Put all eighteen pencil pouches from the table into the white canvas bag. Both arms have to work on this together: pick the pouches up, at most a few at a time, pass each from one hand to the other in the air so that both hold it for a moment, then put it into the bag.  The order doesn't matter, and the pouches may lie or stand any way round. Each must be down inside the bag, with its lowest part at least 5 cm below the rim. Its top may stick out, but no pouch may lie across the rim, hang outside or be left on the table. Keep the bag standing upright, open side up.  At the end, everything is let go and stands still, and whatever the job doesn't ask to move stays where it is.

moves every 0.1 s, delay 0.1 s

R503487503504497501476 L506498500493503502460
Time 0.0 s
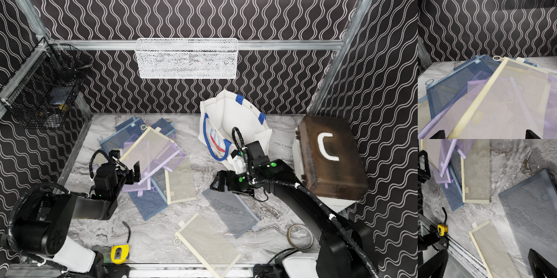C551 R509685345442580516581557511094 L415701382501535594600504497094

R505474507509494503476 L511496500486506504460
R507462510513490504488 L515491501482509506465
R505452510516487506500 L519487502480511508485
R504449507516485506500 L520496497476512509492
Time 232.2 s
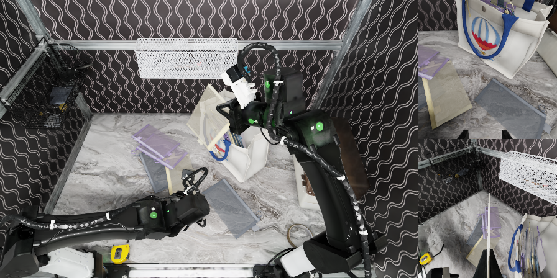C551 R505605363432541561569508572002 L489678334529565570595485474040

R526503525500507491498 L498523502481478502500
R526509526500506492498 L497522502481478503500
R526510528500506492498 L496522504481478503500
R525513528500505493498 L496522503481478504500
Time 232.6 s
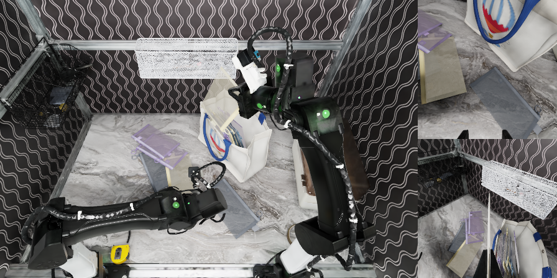C551 R513601374440539570575498566002 L495682333520578559597478495040

R523510529502504494498 L495522503480479504500
R523510530502503495498 L498525502480479504500
R521508530503502496498 L500528501480480504500
R520507531504502496498 L503531501480480505500
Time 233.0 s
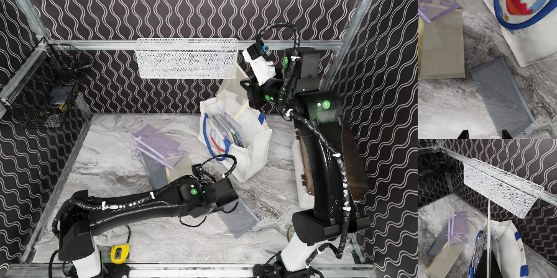C551 R522602385447538576579490560002 L500687334514589544596476518040

R518507529504502496498 L504531500480481505500
R512505519502500497498 L499524501486485506500
R509505517501500498498 L495520501488487506500
R508505514500500499498 L492517501489489507500
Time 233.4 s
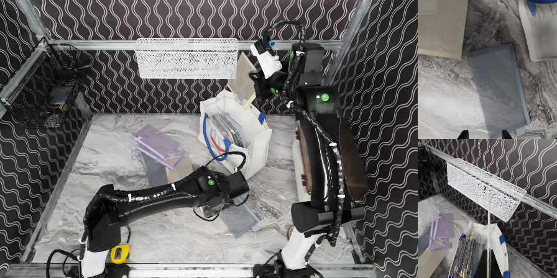C551 R528603394452534581581483556002 L506693333511596527591479536040

R509506513500500499498 L493517504490489506500
R508508512 L492518505492490507500
R505508508498499499498 L488517504494492508500
R501508503497499500498 L490515504495493508500
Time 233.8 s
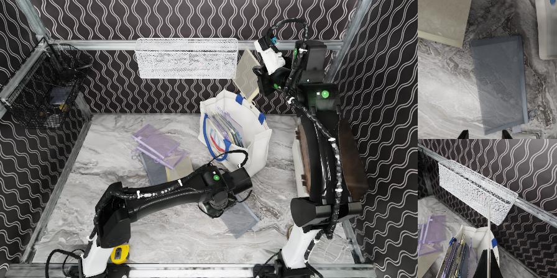C551 R531602399454531583582479553002 L509695333511598518587482546040

R499509499496498500498 L491515505495493507500
R498509498495499500498 L492516507494492507500
R498511497494499500498 L490517507493492508500
R499511497494499501498 L490518506493492508500
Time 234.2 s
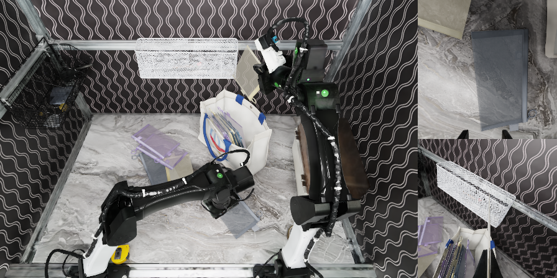C551 R532601400454529584582478553002 L511697332511599511584484551040

R500512497494499500498 L489517505494493508500
R499511498494499500498 L487515504497495509500
R499509499496499500498 L485512505499497509500
R500506500 L484511506500498509500
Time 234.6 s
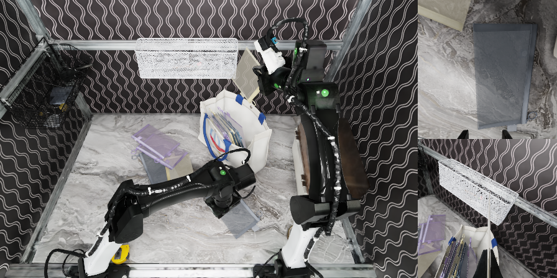C551 R531603400453532582581480554002 L512699332511599506582488556040

R500503499 L484511507500498509500
L484511507501498509500
L486510507501498508500
R500497498 L489507506502499506500
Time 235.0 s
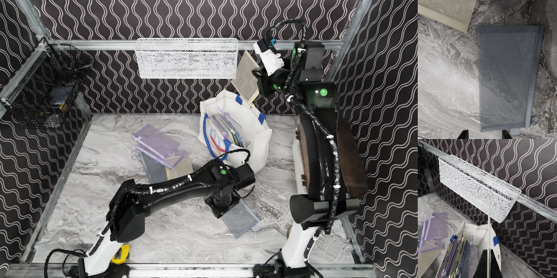C551 R531605400453534581581481555002 L510700333508600505582491557040

R500495498 L493503504502499503500
R501494497 L497501502
R501493497
R501493497
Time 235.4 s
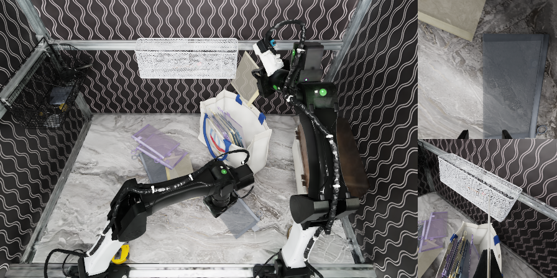C551 R531606400453535581581482555002 L509701334504600506581493558040

R500494498
R500495499
R500498500
L501498500
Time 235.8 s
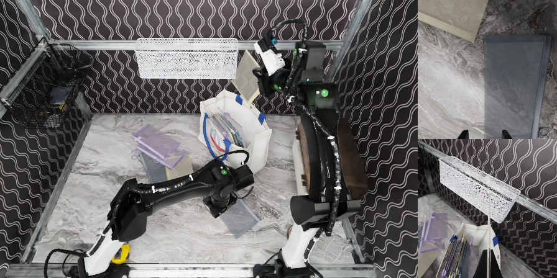C551 R531604400453533582581481555002 L508702334503600506581494558040

L502497500
L502497500
L502497500
L502497500
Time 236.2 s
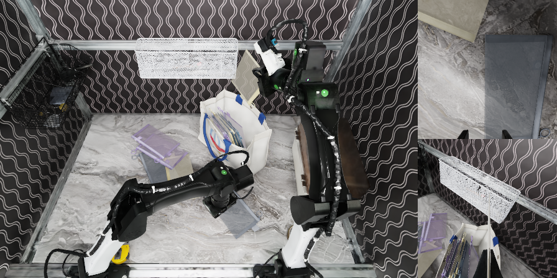C551 R531604400453533582581481555002 L508702334503600506581494558040

L501497500
L501497500
L501497500
R498513504497501499498 L502510499498501501500
R496526508495501498498 L504523498496501502500
R494539511493501497498 L506534497495501502500
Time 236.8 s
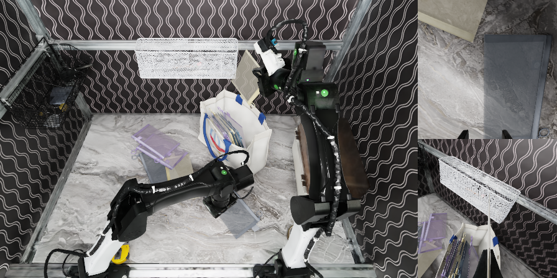C551 R531605400453534581581481555002 L508702334503600506581494558040

R494543513493502496498 L506545496494501503500
R493540512494502495498 L503549495494501504500
R493534511496502495498 L503546495496501503500
R494532510496502495498 L503537497497501502500
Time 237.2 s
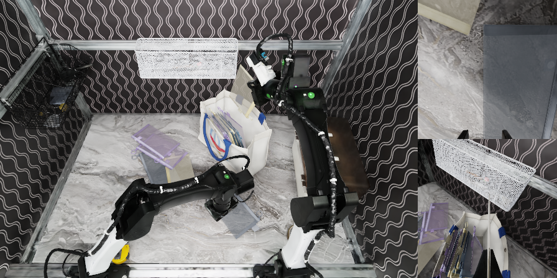C551 R530620404454544577581484557002 L509711333502600503581497558040

R495535511496503494498 L504530498
R495538511495503494498 L504528498
R494541512495503494498 L502530497
R494543512494502494498 L500531496497501502500
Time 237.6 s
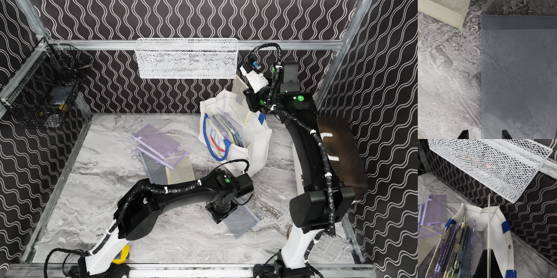C551 R528631406457550575581484557002 L510716333503600503581496558040

R495546513493502494498 L500531495497501502500
R495549514493502494498 L500526496498501502500
R495555514492503494498 L500522496498501502500
R495558513491503493498 L499520496498501503460
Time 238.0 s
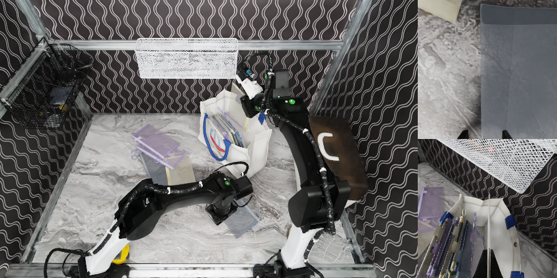C551 R527641408460555573580483557002 L510720333504600503581495558040

R495557513491502493498 L498520495497501503461
R495552512492502494498 L494520493496501505483
R496550510493502494498 L494521493496501505490
R496548508493502494498 L494506493496501505490
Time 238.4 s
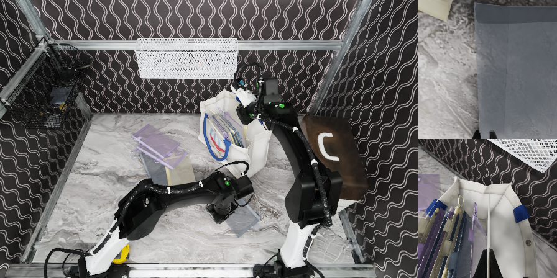C551 R525654411463562569580484557002 L512719334506600504581493558011

R496545508493502494498 L493490493496501505490
R497534507495502496524 L488477492497501505490
R498526504496501497524 L483465491497501504490
R499520502497501497517 L483453495498501503490
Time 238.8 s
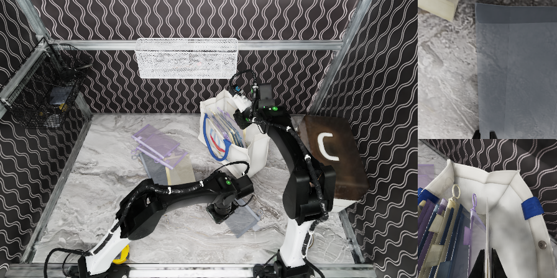C551 R525662413466566567580483557017 L510719333502600502581497558011

R499517501497501497500 L485439500
R502506494498500499500 L490434505506506498490
R504495486500500501500 L489436508512510496490
R506484478501499502500 L486443510517514497490
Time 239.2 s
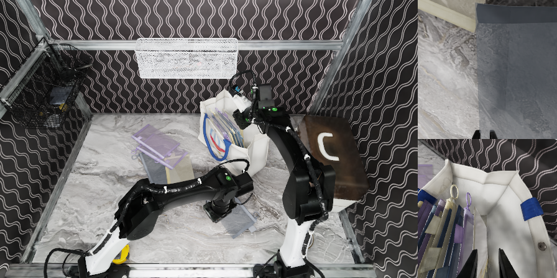C551 R525663413466565568580483557025 L507712332497600500583503556012

R508471473503499504500 L484450511521518499490
R506460471506498506540 L484456512523520500490
R506460468506497506540 L487458512525522499490
R502467465500495508526 L490457515526522498490
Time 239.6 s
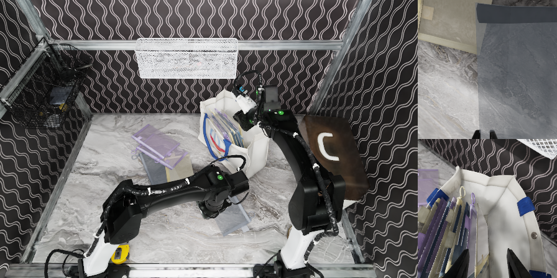C551 R526655406463561571580482557054 L500704333495599514590498543012

R498474463493493509506 L491454518527522496490
R495481460488492510500 L493452519527522496490
R492482456486491511500 L493452519527522496490
R490479452485491512500 L494452519528522495490
